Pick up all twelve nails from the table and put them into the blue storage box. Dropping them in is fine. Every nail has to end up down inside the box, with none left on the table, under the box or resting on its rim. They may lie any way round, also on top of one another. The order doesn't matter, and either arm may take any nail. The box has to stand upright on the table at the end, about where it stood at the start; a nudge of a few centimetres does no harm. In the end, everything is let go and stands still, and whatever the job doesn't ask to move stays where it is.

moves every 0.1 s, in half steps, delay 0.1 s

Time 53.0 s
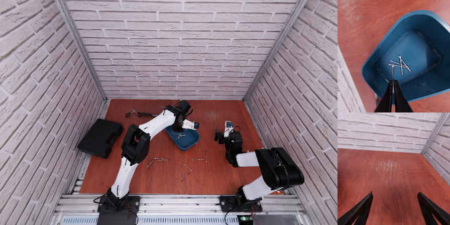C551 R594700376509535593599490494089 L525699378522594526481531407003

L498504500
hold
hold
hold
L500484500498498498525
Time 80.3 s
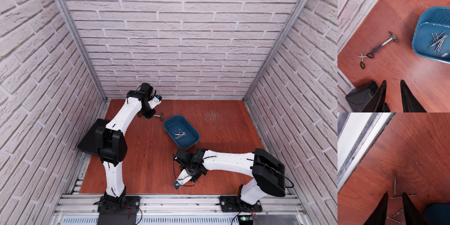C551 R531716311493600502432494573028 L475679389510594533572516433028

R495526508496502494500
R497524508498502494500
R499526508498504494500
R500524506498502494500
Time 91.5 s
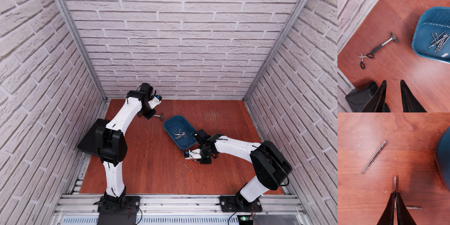C551 R551713333485599504499496600002 L475679389510594533572516433028

R499340510502522494500
R487358539497534490500
R466418582493546487500
R452470609491554487500
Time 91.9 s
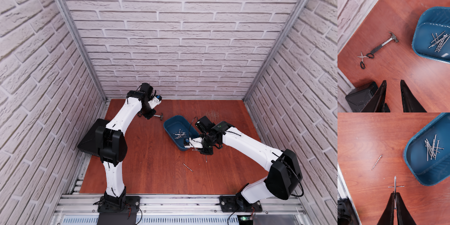C551 R545688342482598511512491599002 L475679389510594533572516433028

R448516623491552487500
R441528634495548490500
R447530627500540494500
R454532617504536494500
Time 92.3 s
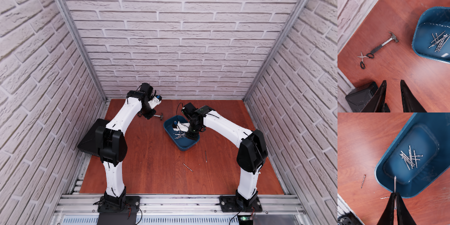C551 R531694364487599510534495594002 L475679389510594533572516433028

R479536575502528494500
R495538544502522494500
R509522517500514494500
R511506511502510494500
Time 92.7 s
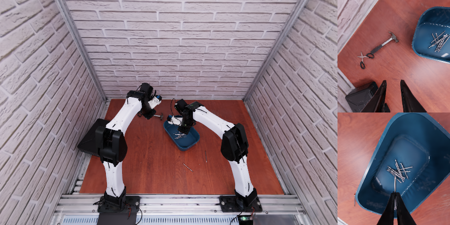C551 R527700372489599511544495590002 L475679389510594533572516433028

R513504511504506494500
R513504509504504494500
R511504509502502494500
R512502507502502494500
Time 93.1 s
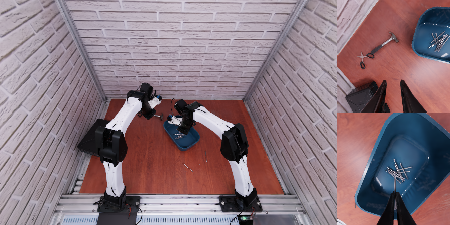C551 R527701372489599511546495589002 L475679389510594533572516433028

R512500507
R508500505
R504500502
hold
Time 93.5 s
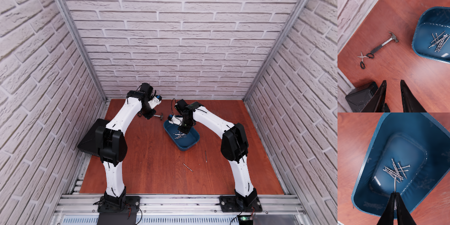C551 R529701373491599513546493588002 L475679389510594533572516433028

hold
hold
hold
hold
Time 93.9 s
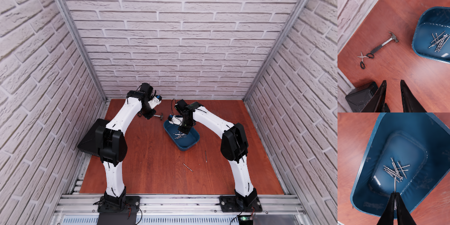C551 R529701373491599512546493588002 L475679389510594533572516433028

hold
hold
hold
hold
R500486500500502500525
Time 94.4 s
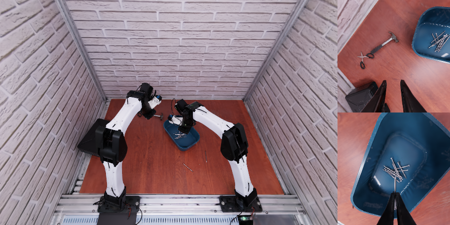C551 R529701373491599512546493588002 L475679389510594533572516433028

R500472500500502500525
R501454478500506500514
R505446454498508500500
R515454405498512500500
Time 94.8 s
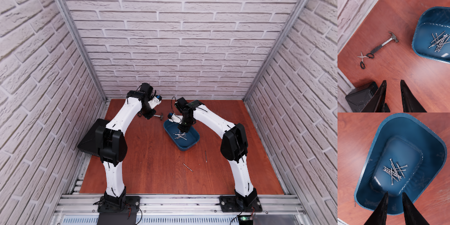C551 R529698373492599512549493587027 L475679389510594533572516433028

R515452365500514502500
R513458335504516506500
R505468338509520509500
R504496346509524511500
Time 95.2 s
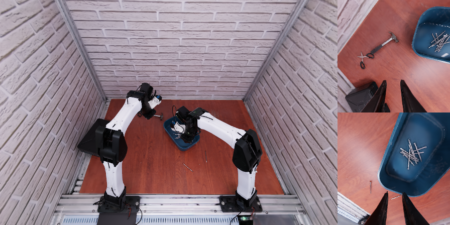C551 R533694347495599509553495585027 L475679389510594533572516433028

R506518354509528511500
R504552388509528511500
R501572422509528511500
R492568465509524511500
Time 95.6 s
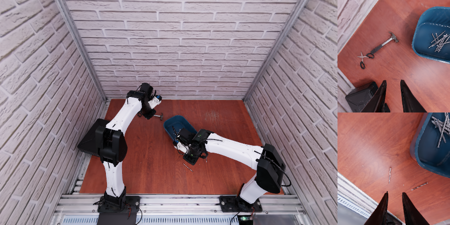C551 R536701323496600509560495580027 L475679389510594533572516433028

R486554493511520513500
R481524509511512513500
R485510509509506511500
R490502505508502507500
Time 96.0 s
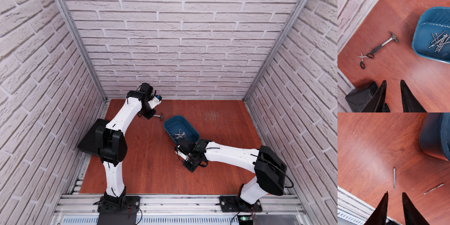C551 R535708322494599512566495575027 L475679389510594533572516433028

R496502500506502504500
R500504498
R502504496
R502500496
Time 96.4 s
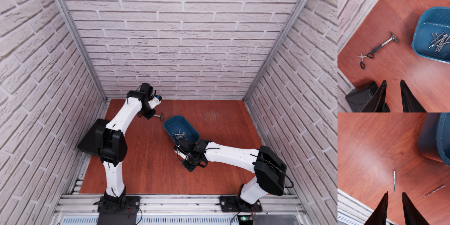C551 R534709323493599513567495574027 L475679389510594533572516433028

R500496500
R498492502
R500492502
R500494500
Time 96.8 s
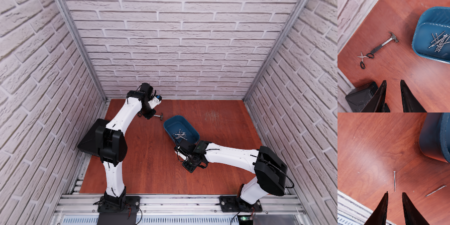C551 R534709323492599514567495574027 L475679389510594533572516433028

hold
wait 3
R502524498495500492500
R506546496491500487500
R506560494487502483500
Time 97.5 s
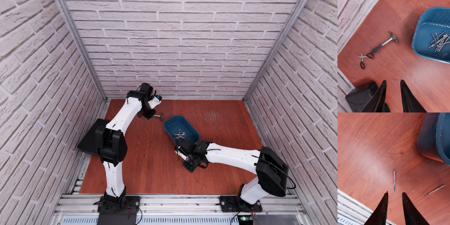C551 R534710322493599513567494574027 L475679389510594533572516433028

R506566496485502481500
R504552498489502485500
R500540502491502489500
R496528506495502492500
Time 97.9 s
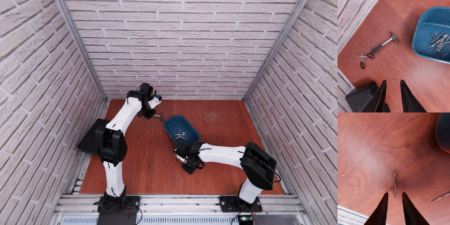C551 R536719321503600507567493574027 L475679389510594533572516433028

R494524506494502494500
R493522508494502494500
R493520508496500496500
R494518506496500496500
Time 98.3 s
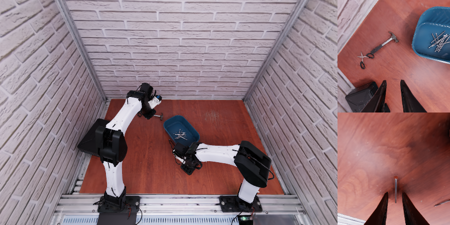C551 R536721321505600506567493574027 L475679389510594533572516433028

R498518504496500494500
R498518504494500494478
R498518504496500496478
R502516502496500496490
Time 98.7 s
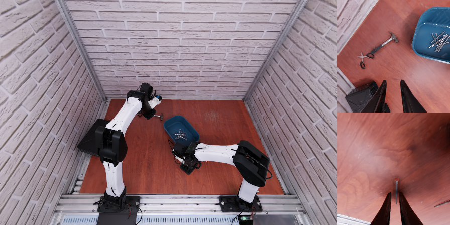C551 R535721322504600506567493574003 L475679389510594533572516433028

R504516502496502494500
R504502500496502494500
R502488498496500494500
R502460494
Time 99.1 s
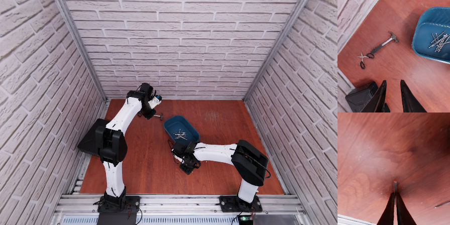C551 R535721322506600505567493574003 L475679389510594533572516433028

R499432490
R495390490500506500500
R493356487502510504500
R495336512503522508500
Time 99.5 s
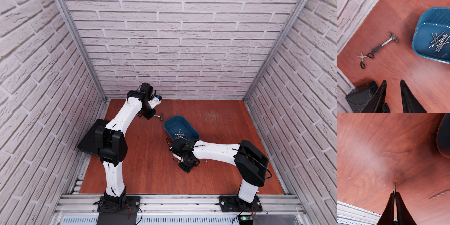C551 R531706323504600506569493572002 L475679389510594533572516433028

R502334532505532508500
R511374575503542508500
R521414608501552508500
R521464634498548506500
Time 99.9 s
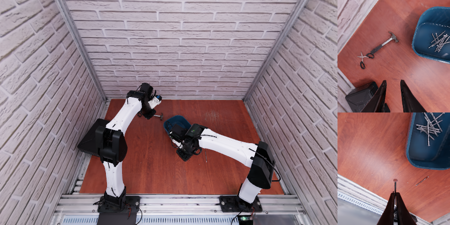C551 R529686334496599512581496559002 L475679389510594533572516433028

R512498641496538506500
R504520641495530508500
R498522640497526512500
R494534620499522514500
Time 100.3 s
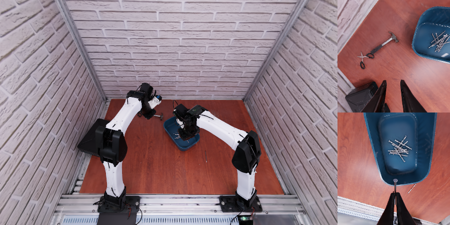C551 R530689360497599513592497540002 L475679389510594533572516433028

R491548600499520514500
R492554556497514512500
R488548533499510512500
R485522515501506512500
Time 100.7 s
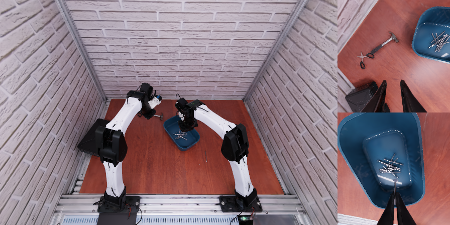C551 R531698372496599512595500531002 L475679389510594533572516433028

R487510507501504510500
R490502503501502508500
R494500502500502506500
R496498500
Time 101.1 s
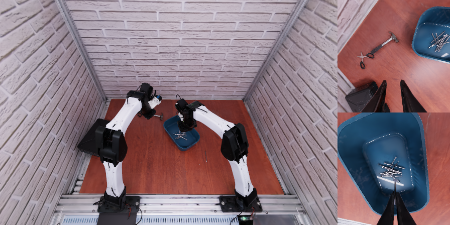C551 R530700373495599513595501530002 L475679389510594533572516433028

R496496500
R496496500
R496496500
hold
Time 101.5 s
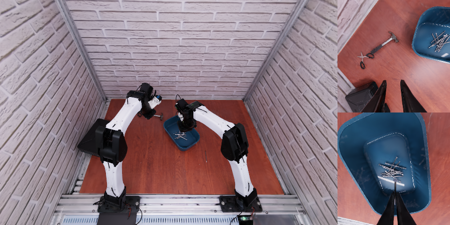C551 R529700373493599512595503529002 L475679389510594533572516433028

hold
hold
hold
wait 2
R504486498502502500525
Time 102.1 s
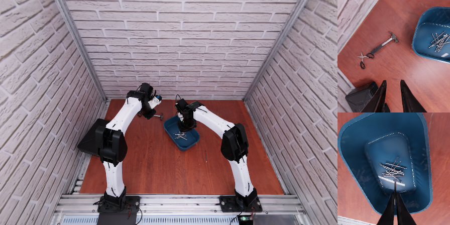C551 R529700373492599512596504529007 L475679389510594533572516433028

R506474496504504502525
R521458479508508503515
R537442464512512505500
R564438440518518507500
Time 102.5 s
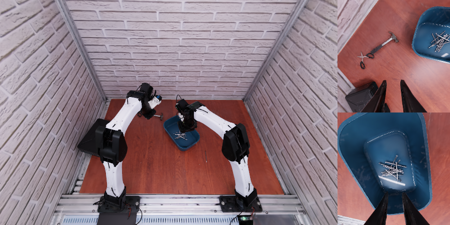C551 R533697367492599513596504526027 L475679389510594533572516433028

R577442429525522512500
R594468420529528512500
R597490424531530514500
R593522434533532514500
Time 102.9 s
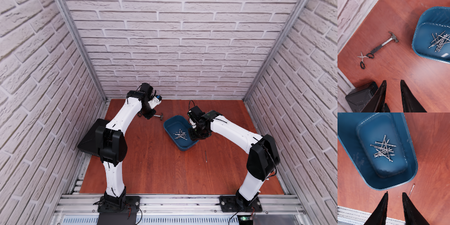C551 R547693351489597521598507517027 L475679389510594533572516433028

R588542440535532514500
R569558459533528514500
R554562476533526516500
R530546502529522514500
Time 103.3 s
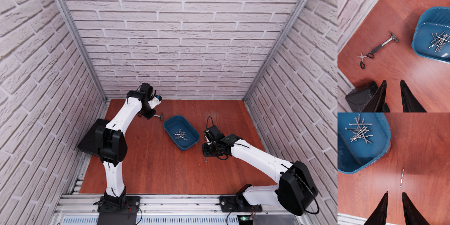C551 R562704336488594531599512504027 L475679389510594533572516433028

R517532513527518512500
R502506528524512508500
R500494530520508505500
R500488526514506503500
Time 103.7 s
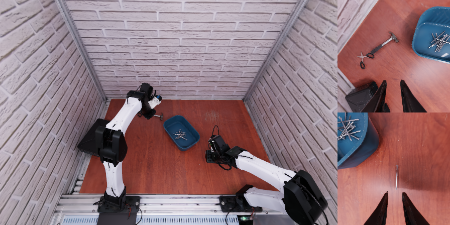C551 R564710335485591538599516499027 L475679389510594533572516433028

R503490520512504501500
R505492514508504499500
R505494512508504499500
R505496508506504498500
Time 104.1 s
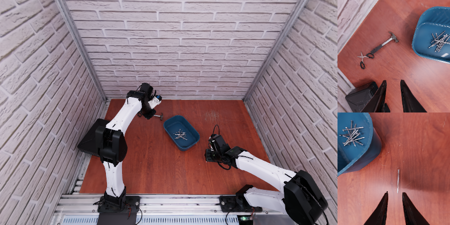C551 R563709337485590541599517499027 L475679389510594533572516433028

R504498506
R504500502
R502500502
hold
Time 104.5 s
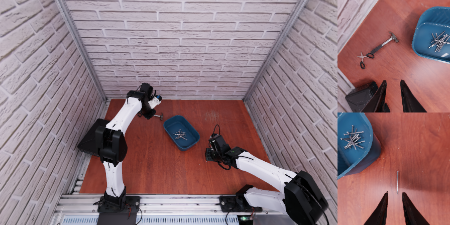C551 R564708338486589543599517498027 L475679389510594533572516433028

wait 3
R498522502490500495500
R496544506483502491500
R495556508477504488500
R493546514481504491500
